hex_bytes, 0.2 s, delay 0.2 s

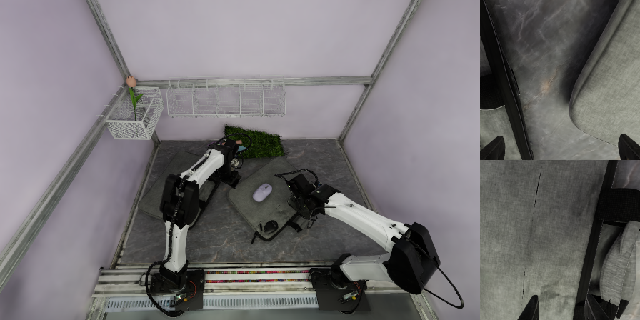R 243 772 382, 1 92 38, 74 25 -63, 34. L -63 781 505, 3 99 10, 89 2 -46, 88. Camera 875, 0 77 64, 100 0 0

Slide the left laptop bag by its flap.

85E7DC7EB80881C82B9F97936CB7F18037D67A9093
